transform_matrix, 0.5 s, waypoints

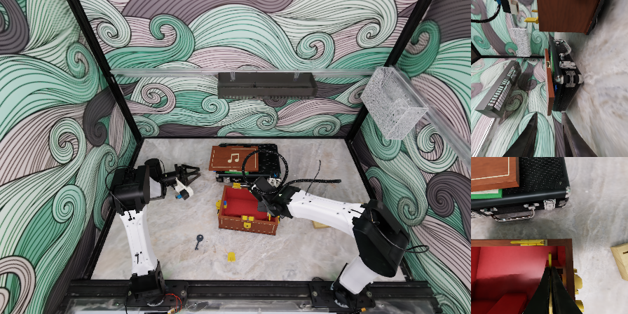R 301 -91 96, 56 -7 -82, -13 -99 -1, 4. L 451 213 83, 33 -94 -5, -3 5 -100, 35. Camera -139 40 871, 65 1 -76, 0 -100 0
right matrix: 0.815 -0.132 0.565 0.301 -0.114 -0.991 -0.067 -0.091 0.569 -0.010 -0.822 0.096; gripper: 0.004
left matrix: -0.942 -0.028 0.334 0.451 -0.335 0.046 -0.941 0.213 0.011 -0.999 -0.052 0.083; gripper: 0.035

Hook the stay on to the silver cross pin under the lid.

right matrix: 0.688 -0.138 0.713 0.302 -0.101 -0.990 -0.095 -0.090 0.719 -0.007 -0.695 0.106; gripper: 0.000
left matrix: -0.959 -0.037 0.282 0.476 -0.283 0.030 -0.959 0.197 0.027 -0.999 -0.039 0.076; gripper: 0.039
